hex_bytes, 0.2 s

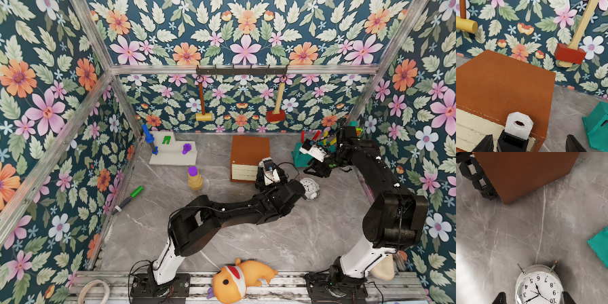R 323 714 505, -48 82 30, 53 0 84, 39. L 149 684 481, -11 15 98, 96 -23 15, 55. Camera 889, 0 77 64, 100 1 0

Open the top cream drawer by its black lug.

80080080080080080093168F7B97F182C77798D65A
